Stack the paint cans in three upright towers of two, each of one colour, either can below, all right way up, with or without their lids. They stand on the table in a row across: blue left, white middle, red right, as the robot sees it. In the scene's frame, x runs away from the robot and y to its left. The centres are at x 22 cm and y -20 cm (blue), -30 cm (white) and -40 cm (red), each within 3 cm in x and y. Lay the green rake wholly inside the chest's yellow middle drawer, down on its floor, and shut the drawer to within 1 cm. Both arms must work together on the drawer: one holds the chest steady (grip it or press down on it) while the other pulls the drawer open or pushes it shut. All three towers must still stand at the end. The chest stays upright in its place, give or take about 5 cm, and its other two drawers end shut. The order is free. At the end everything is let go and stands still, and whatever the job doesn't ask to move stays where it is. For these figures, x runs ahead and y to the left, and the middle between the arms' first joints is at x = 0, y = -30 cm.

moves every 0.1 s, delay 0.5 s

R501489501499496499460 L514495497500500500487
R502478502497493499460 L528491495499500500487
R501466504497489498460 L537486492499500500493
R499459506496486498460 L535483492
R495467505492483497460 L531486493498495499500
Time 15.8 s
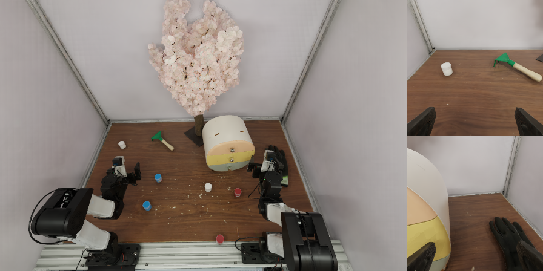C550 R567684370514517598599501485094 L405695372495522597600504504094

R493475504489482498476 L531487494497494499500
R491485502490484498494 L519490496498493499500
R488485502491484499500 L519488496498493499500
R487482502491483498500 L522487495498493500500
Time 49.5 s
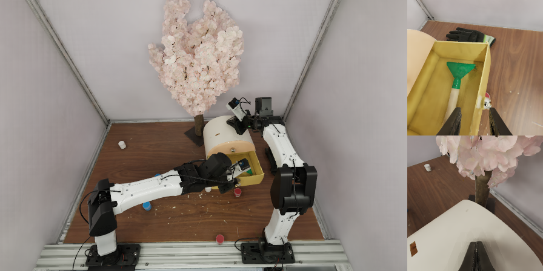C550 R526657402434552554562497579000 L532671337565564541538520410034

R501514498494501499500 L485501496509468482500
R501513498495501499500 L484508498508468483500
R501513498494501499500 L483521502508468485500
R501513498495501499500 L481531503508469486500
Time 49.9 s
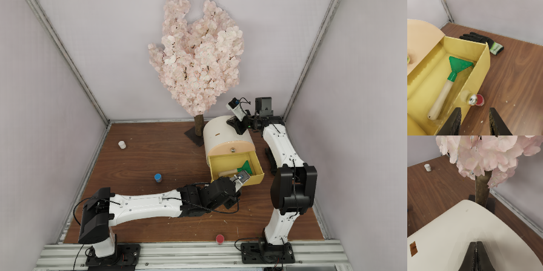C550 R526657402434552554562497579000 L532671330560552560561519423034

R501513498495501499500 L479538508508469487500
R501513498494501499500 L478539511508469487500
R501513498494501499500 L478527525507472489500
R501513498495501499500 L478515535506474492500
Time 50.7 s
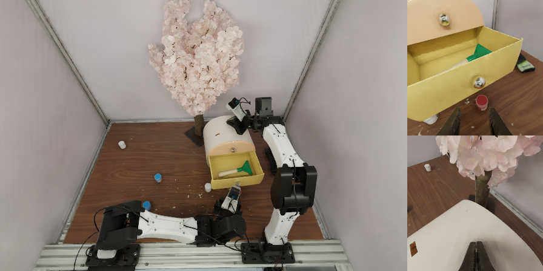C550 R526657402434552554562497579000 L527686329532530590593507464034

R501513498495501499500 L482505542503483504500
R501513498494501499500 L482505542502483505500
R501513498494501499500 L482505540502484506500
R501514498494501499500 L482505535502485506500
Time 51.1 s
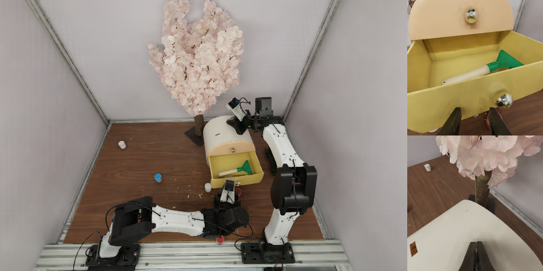C550 R526657402434552554562497579000 L524685341519526595598499481034

R501513498495501499500 L483505528502487506500
R501514498494501499500 L485505517502490506500
R501513498495501499500 L486506513502491507500
R501513498494501499500 L487505512502491507500
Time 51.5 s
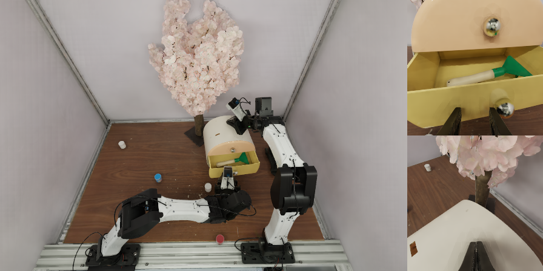C550 R526657402434552554562497579000 L523686355507526596600498493034

R501513498494501499500 L488505514502491506500
R501513498495501499500 L487505514502492506500
R501513498495501499500 L486505512502492506500
R501513498494501499500 L487505511502492506500
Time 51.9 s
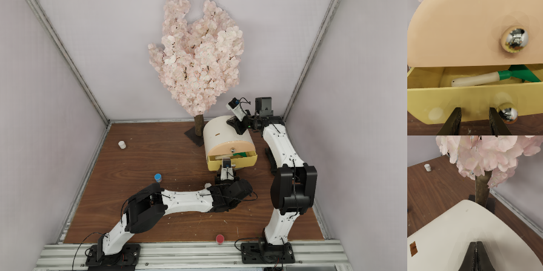C550 R526657402434552554562497579000 L521686362500527596600498501034

R501513498494501499500 L488505511502492505500
R501513498494501499500 L488505510502493505500
R501513498495501499500 L488504507502494505500
R501513498495501499500 L489504504502494506500
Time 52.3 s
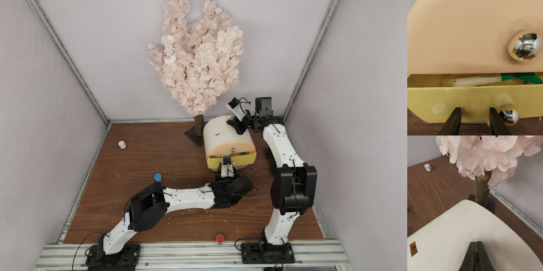C550 R526657402434552554562497579000 L520686365496527596600499504034

R501513498494501499500 L490504503502495506500
R501513498494501499500 L490504502502495506500
R501513498495501499500 L490505502502495505500
R501513498495501499500 L490505502502495505500
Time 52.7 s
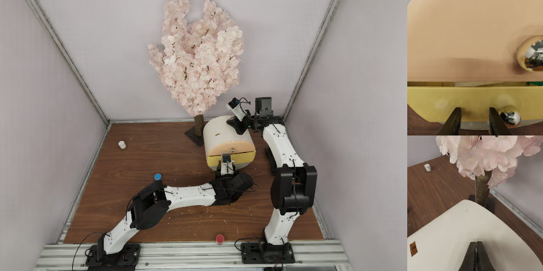C550 R526657402434552554562497579000 L520686368494527596600499507034

R501513498494501499500 L491504502502496505500
R501513498495501499500 L493503501501497504500
R501513498494501499500 L496500501
R501513498495501499500 L498500500
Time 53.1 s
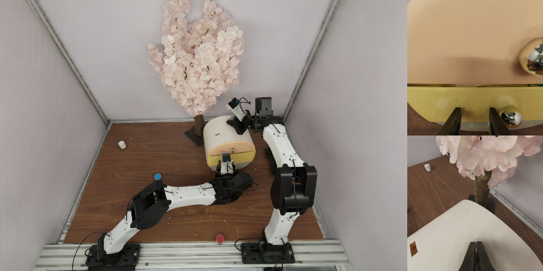C550 R526657402434552554562497579000 L520686368493526596600499508034

R501514498494501499500
R501514498494501499500
R501513498495501499500
R501513498495501499500
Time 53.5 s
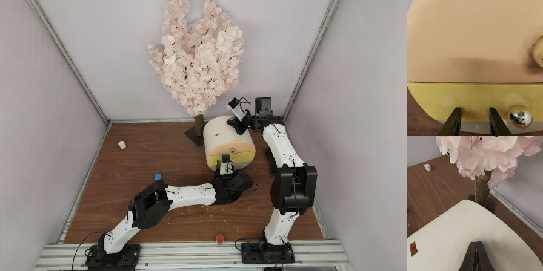C550 R526657402434552554562497579000 L517687368489525596599503511034

R501499498494501499540 L501500485500500499532
R501483497494501499540 L502500471499500499532
R499479496495500499540 L502499468499501499517
R497470487498498501527 L489498469494502499500
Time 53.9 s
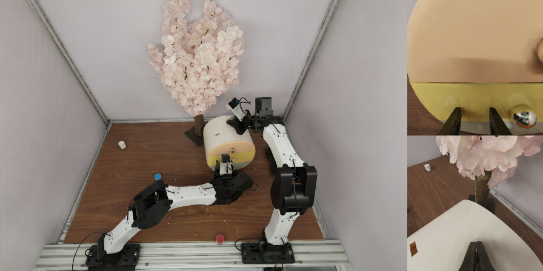C550 R526657402434552554562497579000 L517687368488524596599505512034

R498459479503497502519 L475498474490502499500
R499449474507497502505 L461496479486502499500
R505448467508498501500 L456492485484503497500
R510446464510498500500 L454491492482503495500
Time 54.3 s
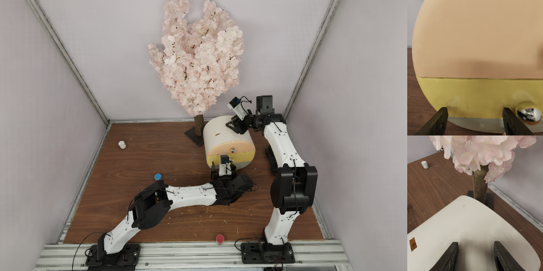C550 R529657401438559552565502576048 L516688365486525596599504513066

R513449463512499500500 L453496496481503496500
R506457475513497501500 L468499497485503496500
R506466476511498500500 L470503495485504497500
R509470477510498499500 L469505494484505498500
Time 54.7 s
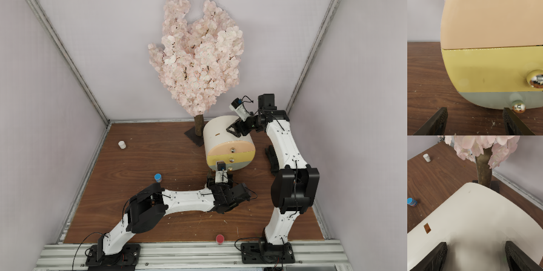C550 R532656393440566546567510573066 L508689358487534593599508511066

R515473471509500498500 L460505495482506498500
R510468480512499499500 L470499497486505498500
R508471479512499498500 L471498498487505498500
R509476479510499498500 L471502497487507499500
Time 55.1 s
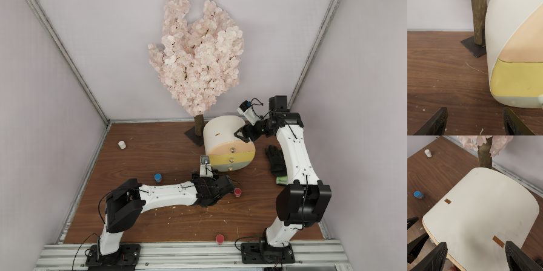C550 R538651382444568546570510570066 L495688360487547588599506511066

R515483474508501497500 L462507497485507500500
R510478484510499497500 L471503498488506499500
R508483485510499496500 L474500501490506497500
R508488485509500496500 L473503500489508498500
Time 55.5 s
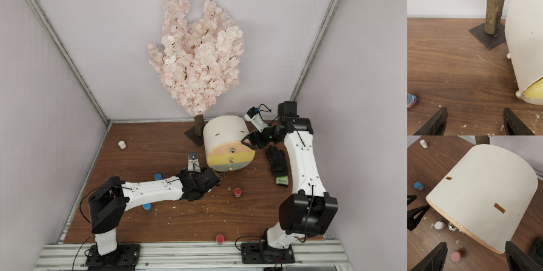C550 R545652372448573545574512566066 L483689361488557581599505511066

R513496480507502495500 L466506501488508498500
R509488489510501496500 L476501502491507497500
R508492493510501495500 L479500504492507496500
R508498496509502494500 L479502505493508496500
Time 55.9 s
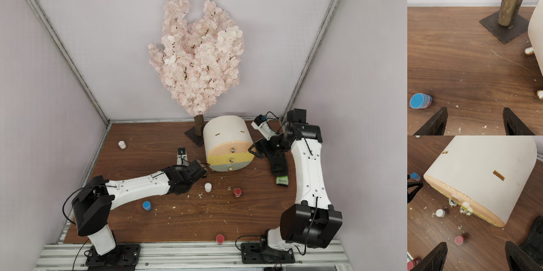C550 R552655363454578542578513561066 L471690363488566574599507510066

R511507493507504493500 L471505507492508497500
R508497501510502494500 L478502505494507497500
R507499507511503494500 L482500507495508496500
R507503510511503493500 L482501509496508496500
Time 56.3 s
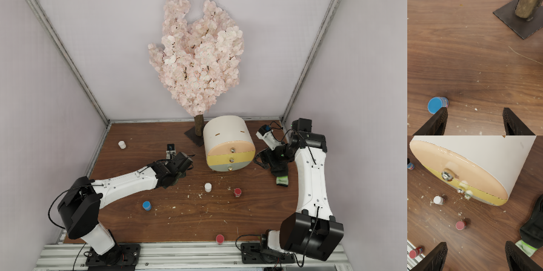C550 R557662354460583539583515554066 L460692366488573567599508509066

R508513508509505493500 L476502512496508496500
R506502514511504494500 L481500509498507496500
R506502519512505494500 L484500510499508496500
R505506522512505493500 L484500512499509496500
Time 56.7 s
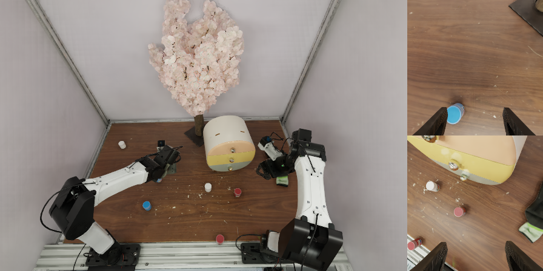C550 R560671346467589532586515549066 L449694370488578561599508509066

R505515520511506493500 L479501517499508495500
R502505523512504495500 L484501514500507496500
R503505526513505494500 L487503515500508496500
R504508528513505494500 L487505518499508497500
